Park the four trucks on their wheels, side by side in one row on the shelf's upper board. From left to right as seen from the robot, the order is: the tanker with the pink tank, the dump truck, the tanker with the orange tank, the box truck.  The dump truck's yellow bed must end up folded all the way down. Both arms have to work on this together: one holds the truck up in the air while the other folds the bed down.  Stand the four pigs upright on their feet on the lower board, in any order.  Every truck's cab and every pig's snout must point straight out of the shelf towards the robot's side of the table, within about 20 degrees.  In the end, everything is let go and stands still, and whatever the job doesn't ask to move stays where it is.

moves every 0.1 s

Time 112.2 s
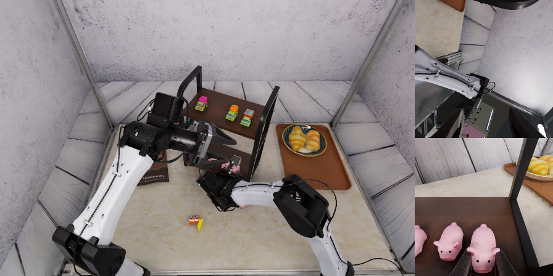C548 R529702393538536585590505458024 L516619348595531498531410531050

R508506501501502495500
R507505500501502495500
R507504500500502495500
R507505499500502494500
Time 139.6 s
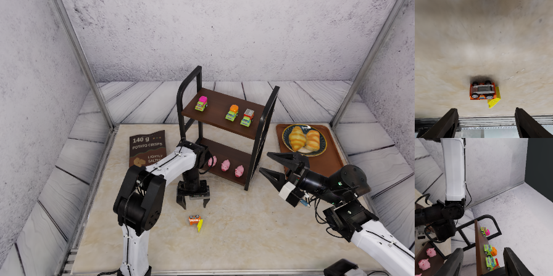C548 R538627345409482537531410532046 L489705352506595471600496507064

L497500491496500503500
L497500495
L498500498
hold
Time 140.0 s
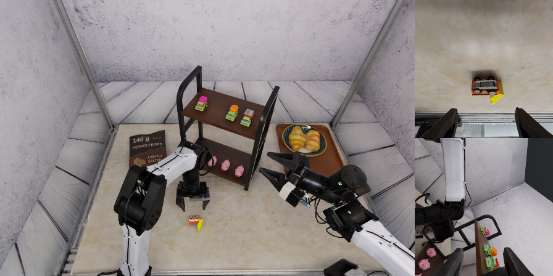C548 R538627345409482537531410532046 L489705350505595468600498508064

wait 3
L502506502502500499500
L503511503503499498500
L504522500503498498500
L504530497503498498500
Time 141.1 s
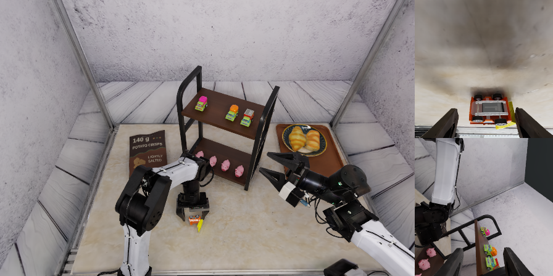C548 R538627345409482537531410532046 L488716346504594467600499509064

L503509501
L503505501
L502504501501500499495
L502503501
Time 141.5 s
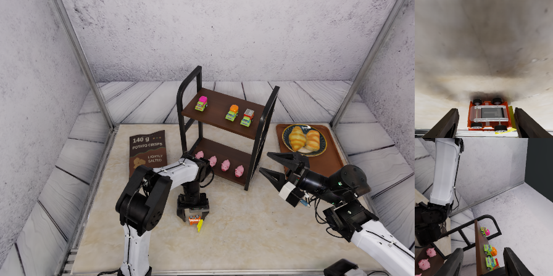C548 R538627345409482537531410532046 L488717346504595468600499509061

L502503501501500499493
L502503501501500499495
L502503501501500499475
L501502500500500499478
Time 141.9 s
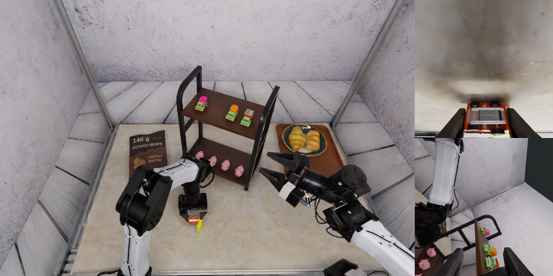C548 R538627345409482537531410532046 L489718346504595468600498509044

L501501499500500499488
L500500499499500500491
L499497498499500500491
L498493497498500500491
L498484496498502500490
L498476495498504500490
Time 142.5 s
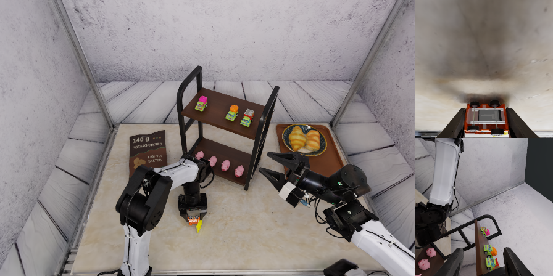C548 R538627345409482537531410532046 L488717345504594467600499509042

L499470497500510500490
L500467498502516499490
L501471498503524499490
L501475497504529499490
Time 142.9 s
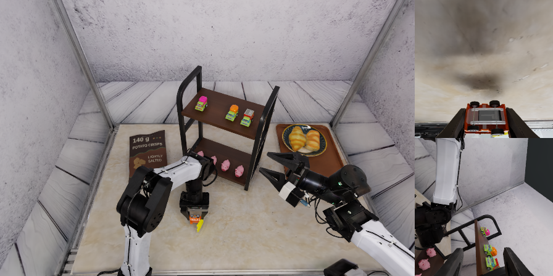C548 R538627345409482537531410532046 L490712345500594467600498495042

L500480498503533499490
L500483498503535500490
L500485499502536500490
L500487498502537501490
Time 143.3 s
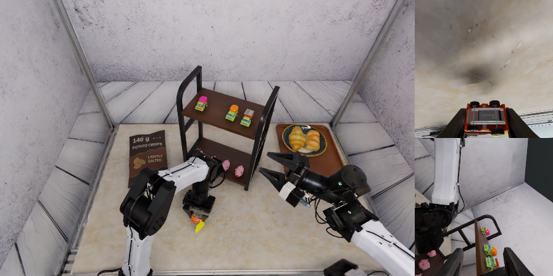C548 R538627345409482537531410532046 L492710343492595470593497463042

L500489498501536501490
L500491499500536502490
L500494500500532502490
L501499501500529502490
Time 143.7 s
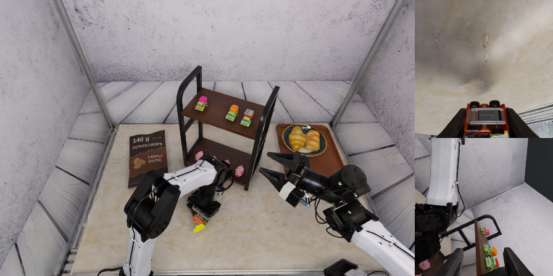C548 R538627345409482537531410532046 L494710342483595475576497435042

L499503501499522502490
L499506502499517502490
L498506502500510502490
L498505502500506501490
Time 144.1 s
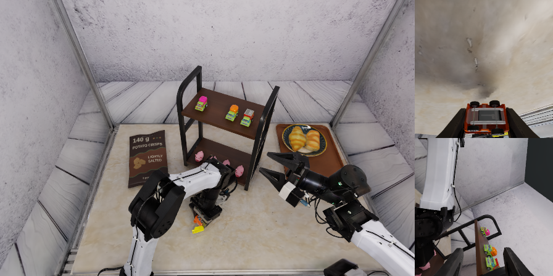C548 R538627345409482537531410532046 L495712342478595476566496425042

L498503502501504501490
L497501502500503501490
L497500502500503501490
L497500502
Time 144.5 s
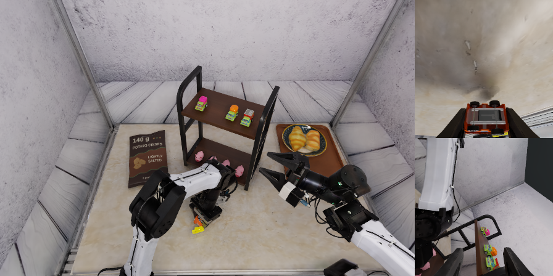C548 R538627345409482537531410532046 L495712342478595476566496425042

L497499502
L497499502
L497499502
L498499501
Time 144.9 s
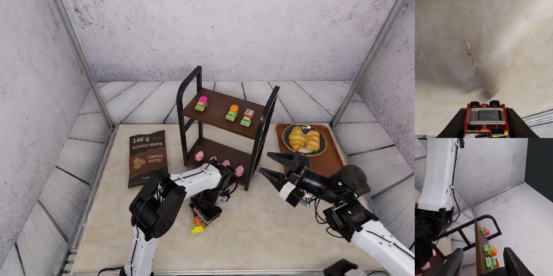C548 R538627345409482537531410532046 L494713342477595477564497423042

hold
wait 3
L501502501501500500490
L502506502
L502512502
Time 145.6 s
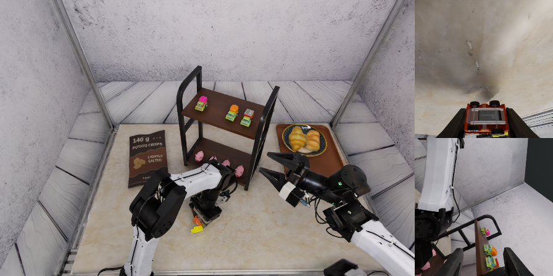C548 R538627345409482537531410532046 L494713342477595477564497423042

L502517502
L501515500
L500512500
L501507501
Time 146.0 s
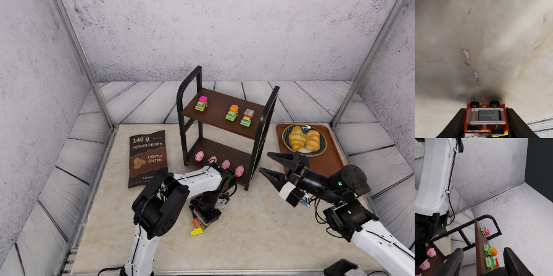C548 R538627345409482537531410532046 L494717342476594477563497423042

L502504501501499499490
L502502501501499499518
L502502501501499499518
L501502500500499499513
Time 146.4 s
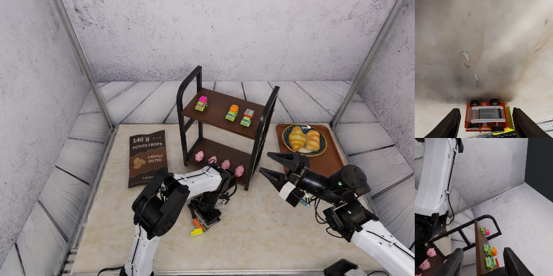C548 R538627345409482537531410532046 L494717342476594477563497423059

hold
L501499500
L500497499499499500500
L500491498
L501486499498499501500
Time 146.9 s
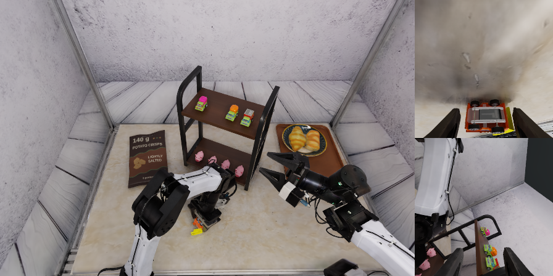C548 R538627345409482537531410532046 L494717342476594477563497423059

L503477500
L505471502499497500500
L506471502498492499500
L505473501497487498500
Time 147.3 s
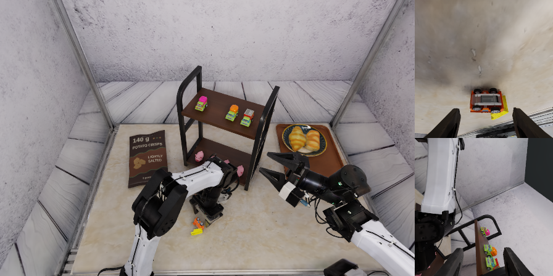C548 R538627345409482537531410532046 L496711344478595478565497424059

L505477502496480496490
L504482503495475494490
R500501501 L502486504494470493483
R500502501499500499500 L503487505494468492489
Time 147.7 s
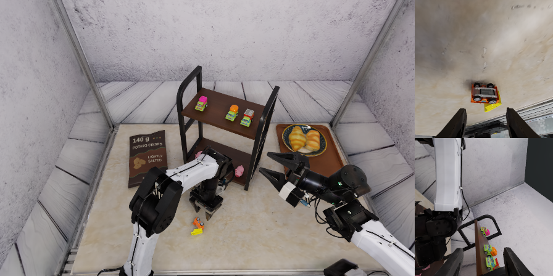C548 R538627345409482537531410532046 L497707346488595471580492441041

R495508505495500497500 L505486506494467492484
R490515509492499494500 L506484507493467491489
R478529516485497489507 L507482510493466490483
R469537520480495484507 L507481511492465490488
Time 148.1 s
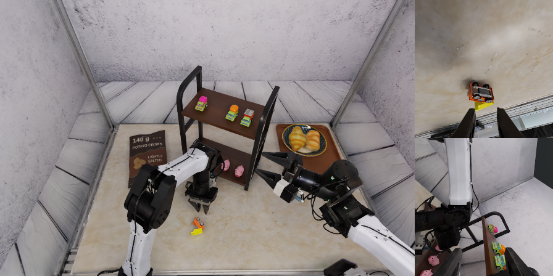C548 R535633349407491537524412541051 L496706349505593464594483470020

R458549519475492479508 L507479513492463489485
R454559518472491476500 L508477515491463489491
R453566510472490474506 L507474517491463488500
R456569503472489473500 L507472520491463488500
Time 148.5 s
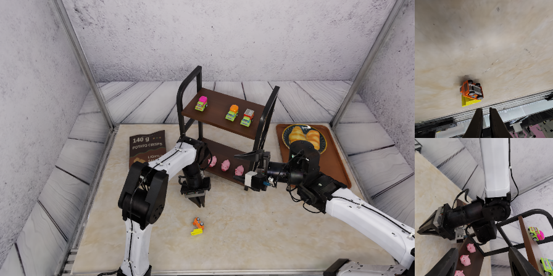C548 R519649355405521525500423564059 L495703353526589461597475507007

R462567494475489474506 L505471520491465488500
R466564488477489474500 L505470521491466488500
R472562483479488475500 L504469522492468487500
R476560481480487475500 L503468522492470487500
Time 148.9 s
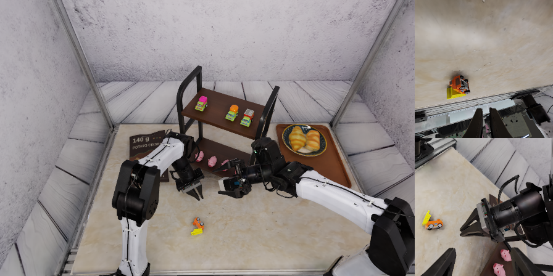C548 R507668353412547506475443578063 L494699359545582464587471541007

R483559481480487476500 L502467523492471487500
R488558480480486476500 L501465523492472486500
R494556480480486477500 L499464524492472486500
R498554480479485478500 L497463524491471485500
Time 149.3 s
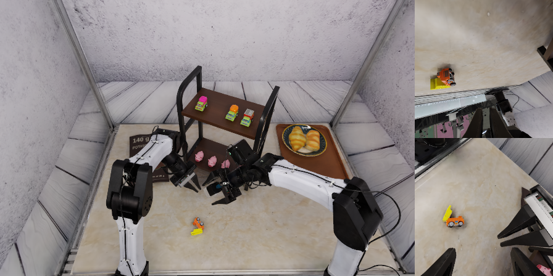C548 R501685352425565487455465582063 L492694365561574470569470566007

R501551478478485480500 L495459526490470484500
R503549476477485481500 L494456527489470483500
R503542474478486485500 L490452528489470481500
R503534474479488487500 L487450529489470480500
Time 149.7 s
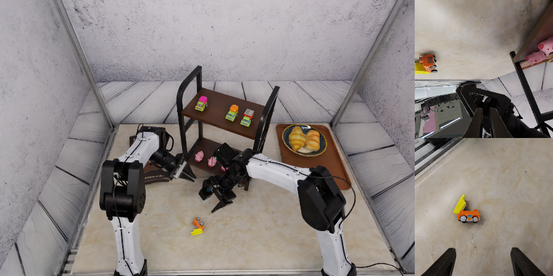C548 R501701351441574468442488580063 L487687372576562482542474587007

R502522477483491492500 L485453526490473481500
R500512481487493495500 L485454523492476483500
R501504483490495498500 L489460517497483486500
R500500484492496499500 L492465513500488490500
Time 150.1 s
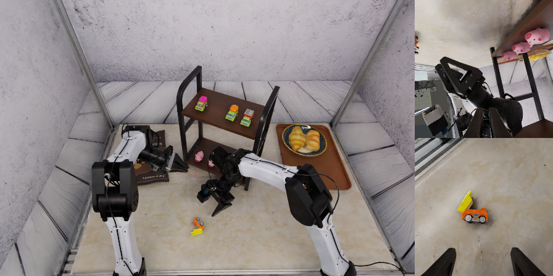C548 R501706350446575461438496578063 L481682378585552494518481597007

R500499485492497499500 L497470508503493492500
R500500485492498499500 L500473505504496494500
R499499486492498499500 L501475504505497495500
R500500486492498499500 L501476503505497496500
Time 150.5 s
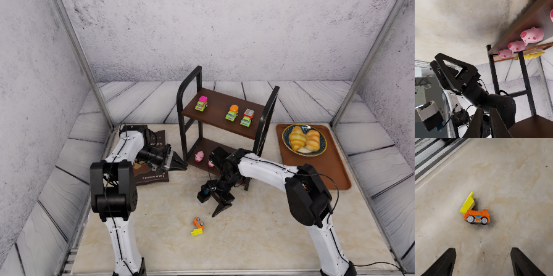C548 R501706349446574459437498578063 L481681379587550496515482597007

R500500488493498499500 L501476503505498496500
R501501491495499500500 L501477503505498496500
R501500495 L501480503505498496500
L500487501502499497500
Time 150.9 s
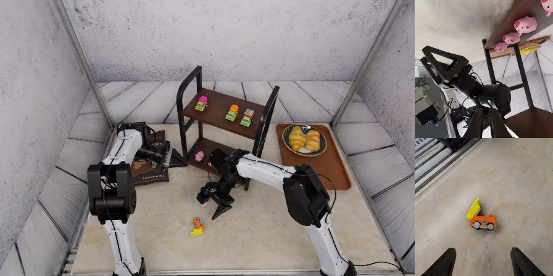C548 R500706346447572455436501577063 L481675380588547500512478597007

L500495501
hold
L500503499
L500504499
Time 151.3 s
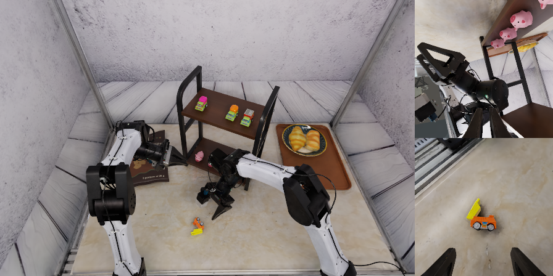C548 R501706346447572454436502577063 L481674380589546501512476596007

L500504499
L500504499
L500504500
L500504500
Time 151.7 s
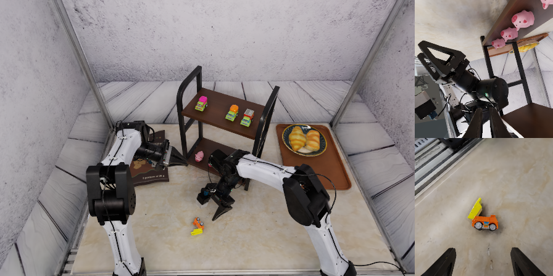C548 R501706346447572454436503577063 L481674380589546500512477597007

R499499502 L500504500
R499499502 L500504501
R499499502 L500504501
R499499501 L500503501
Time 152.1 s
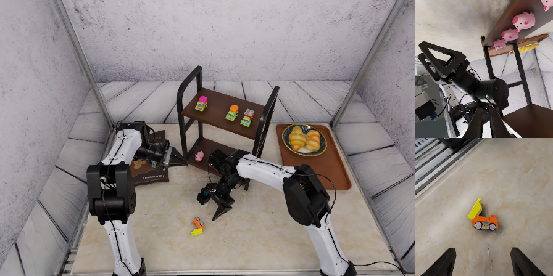C548 R501706346447572454436502577063 L481674380589546500512478597007

hold
hold
hold
hold
R496503502502502500500
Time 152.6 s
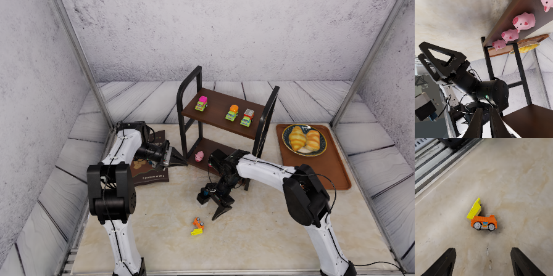C548 R501706346447572455436502577063 L481675380589546500512478597007

R491507504503504501500
R487517499502505501500
R484523494502507501500
R484525490501505500500
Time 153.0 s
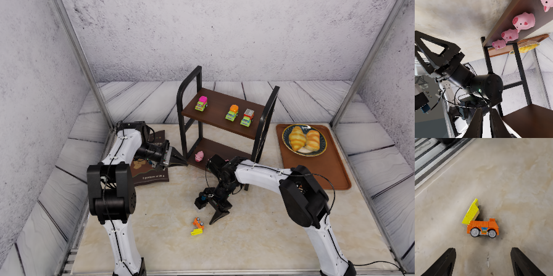C548 R498713343446571456439502579063 L481674380589546500512478597007

R483522490501504500500
R486512496503503501500
R491511498502502500500
R497508500
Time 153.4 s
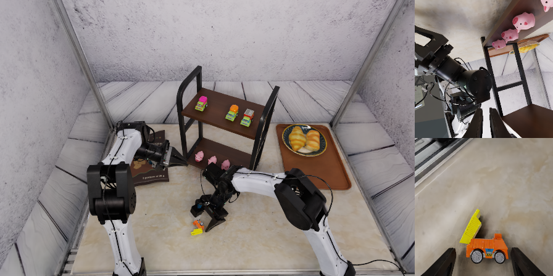C548 R495716340444571456439501579063 L481674380589546500512478597007

R499505503
R500505502500501498496
R501506501
R501505502500501498492
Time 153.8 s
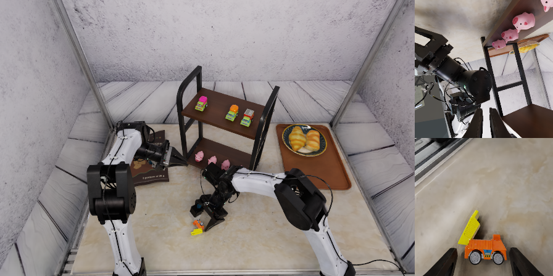C548 R494716340444571457439501579059 L481674380589546500512478597007

R500505502500501498495
R500505502500501498475
R500505502500501498477
R500504501500501498488
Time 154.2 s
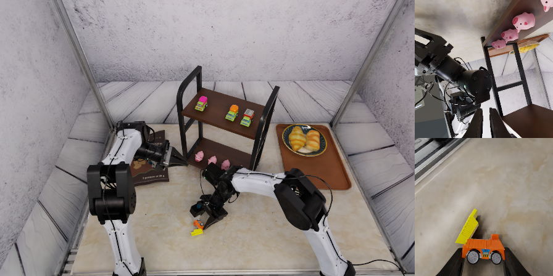C548 R494717340444571457440501580043 L481674380589546500512478597007

R501504501500501498491
R501500500500500498491
R502497500500500498491
R501488502502500499490
